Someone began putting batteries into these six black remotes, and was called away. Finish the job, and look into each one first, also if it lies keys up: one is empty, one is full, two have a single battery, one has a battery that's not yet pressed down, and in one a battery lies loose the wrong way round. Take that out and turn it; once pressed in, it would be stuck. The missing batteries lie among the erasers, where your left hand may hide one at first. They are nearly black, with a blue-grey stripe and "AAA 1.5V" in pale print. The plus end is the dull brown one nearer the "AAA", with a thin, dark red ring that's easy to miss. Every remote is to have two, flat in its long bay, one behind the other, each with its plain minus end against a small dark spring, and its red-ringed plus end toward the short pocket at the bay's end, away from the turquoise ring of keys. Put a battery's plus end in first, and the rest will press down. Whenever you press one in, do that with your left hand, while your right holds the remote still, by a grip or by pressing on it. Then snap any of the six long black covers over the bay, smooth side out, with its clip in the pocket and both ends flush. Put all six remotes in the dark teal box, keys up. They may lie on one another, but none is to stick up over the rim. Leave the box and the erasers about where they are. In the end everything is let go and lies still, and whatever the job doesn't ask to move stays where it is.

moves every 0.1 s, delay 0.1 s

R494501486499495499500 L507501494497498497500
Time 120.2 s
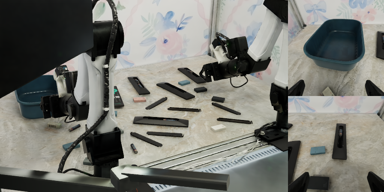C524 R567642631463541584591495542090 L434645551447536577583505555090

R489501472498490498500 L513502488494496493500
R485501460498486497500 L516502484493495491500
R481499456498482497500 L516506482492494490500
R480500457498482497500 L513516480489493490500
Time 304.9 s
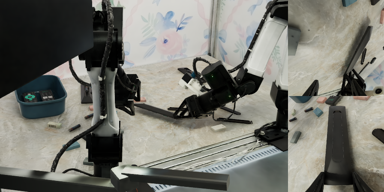C524 R531652559423556529557541571043 L498641546542580543525444579054

R467432508484510537490 L492459508532500494508
R466431508482512539490 L487458501534498493516
R466430509481512540490 L486452502537499493516
R467430509480513540490 L489448508538500494515
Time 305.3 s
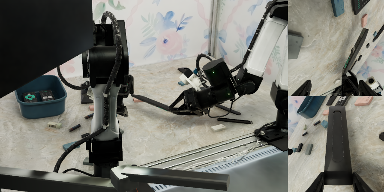C524 R528647560417549528555560559043 L492637544543566562516427566078

R470433509485510535490 L496455510531502496506
R470430509485510536490 L498452512531502497500
R472433509490509533490 L501458511525503498500
R470430509488510535490 L502457514526501497500
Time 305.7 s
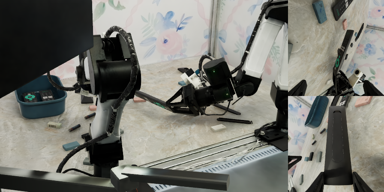C524 R526644560414544528552572546043 L489633545544552573512416553084

R469427510486511537490 L506456520528500497500
R472430510489510534490 L506460517525500498500
R472427511487512536490 L507460519526499498500
R476432509491510532490 L506461516522500499500
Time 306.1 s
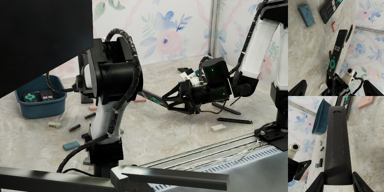C524 R523641561412538529546582533043 L489631548543541581507409542084

R474430509488511534490 L508463517523500499500
R473428508486512536490 L508462519525498499500
R476431509489511534490 L508463516523499500500
R477429509487511535490 L507461516524498499500
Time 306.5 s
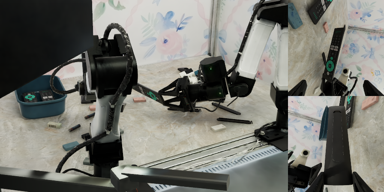C524 R519638562411532531539590520043 L491630552543532584504406534084

R477427509485513537490 L506456518527497499500
R479431509488511534490 L506460514524498499500
R479430508486511535490 L507460513524498499500
R485435509490510531490 L507455515527497499500
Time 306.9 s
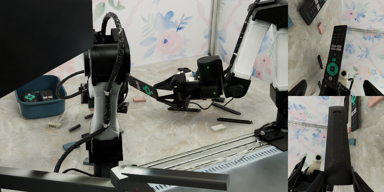C524 R515634562410525535529595507043 L493631555542524588502403526084

R487439508493508528490 L510456517528497498500
R490443506496506525490 L515457524525498498500
R492446506497505523490 L517452529525498498500
R492447506498505523490 L514447525524498499500
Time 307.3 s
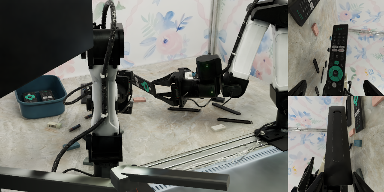C524 R514631563410522537524597500043 L497633560541518590500402519084

R491447505499505523490 L507445518523498499500
R492450504499504521490 L502448509520498499500
R495458502500502518490 L505455513517499499500
R499470502500501513490 L509460518515500499500
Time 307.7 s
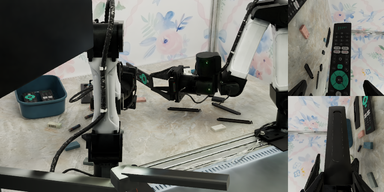C524 R512625564410514541514599498043 L498630565539511591500401512084

R501478501500500510490 L511460522515501499500
R501483500500500507490 L509462516514501499500
R501487500500500505490 L508462513514500499500
R501492500500499503490 L509462511514500499500
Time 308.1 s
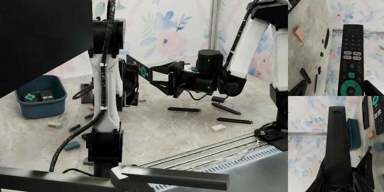C524 R512620564409507542506600498043 L500629570539510592501401511084

R500495499 L509463512513501499500
L508462512513501498500
R500502499 L507462510513501498500
R500503499 L508464510513501498500
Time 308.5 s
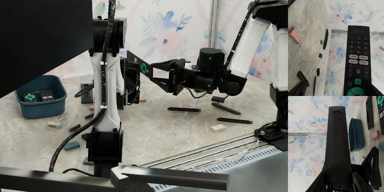C524 R512618564409504542503600498043 L501628573538509592501400510084

R500503499 L509465510512501499500
R500503499 L509464508513502499500
R500503499 L509463505513502499500
R499503497 L510465503512503499500
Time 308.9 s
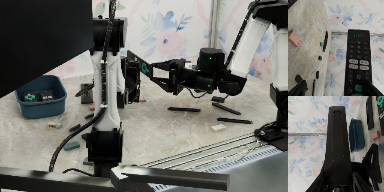C524 R512618565410504542503600498043 L500629575536509593501400510084

R499503497 L510465503512503499500
R499503497 L510465503512503499500
R499503498 L510465503512503499500
R499503498 L509466502512503499500
R499504497 L509470500511503499500
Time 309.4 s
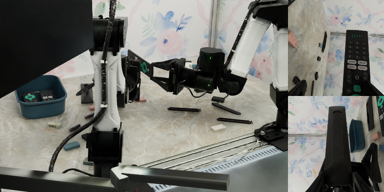C524 R513618565410503543503600497043 L501627576536508593500400508084

R499504496 L507475499509503499500
R499505496 L506483498506503500500
R501503500 L499496499
R502502504500503500490 L494506500
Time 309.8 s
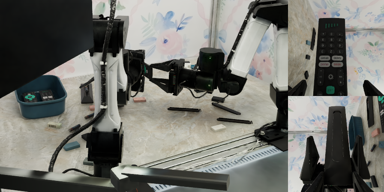C524 R512618564408505539504600498043 L504618576540497591499400497084

R502501505500504500490 L493510501496498500500
R502501505500504500490 L494510500496498500500
R502501504500503500490 L496510500497499500500
R502501504 L496510500497499500500
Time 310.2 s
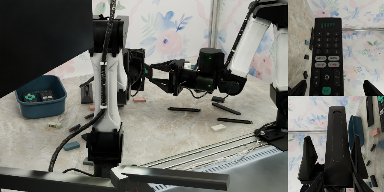C524 R512619563408505539504600498043 L504618576540496591499400496084

R501501503 L497510500497499500500
L498509500497499500500
L499509499497499500500
L499507500
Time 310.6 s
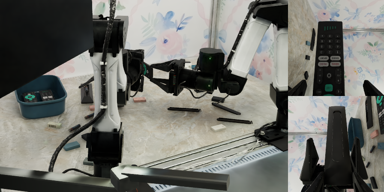C524 R512619564409505541504600498043 L504618576540497592499400497084

L499504500
L500502501
hold
hold
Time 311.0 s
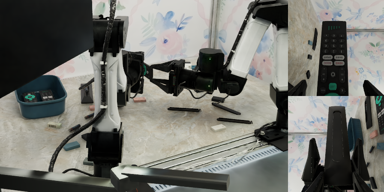C524 R512619564409505541505600498043 L504620576540499592500400499084

hold
hold
hold
hold
hold
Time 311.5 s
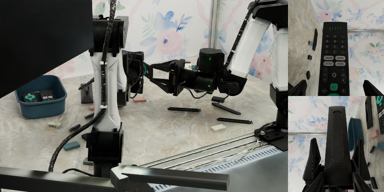C524 R512619564409505541504600498043 L503620576539499592500400499084

L500499500500500500460
L500499500500501500460
L500499500500501500464
L501498500501501500485
